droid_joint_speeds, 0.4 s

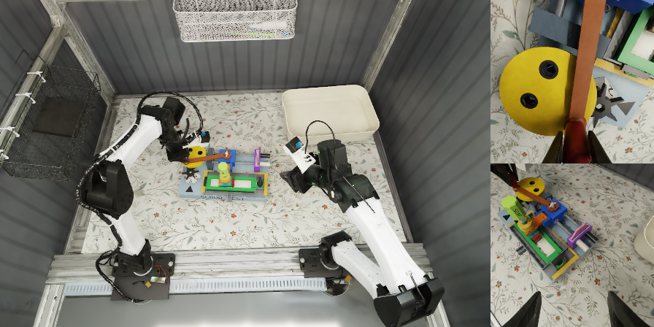R joints 17 46 48 -44 -18 -16, 225 -176 219, 57 52 -64, 67 -74 0, 64. L joints -18 105 89 -69 6 56, 340 177 120, 5 -13 -99, -96 -27 -1, 21. Camera -182 -48 959, 50 1 -86, -3 -100 -3

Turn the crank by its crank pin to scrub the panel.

[0.00, 0.00, 0.00, 0.00, 0.00, 0.00, 0.30, 0.07, 0.03, 0.04, 0.11, 0.09, 0.10, 1.00]
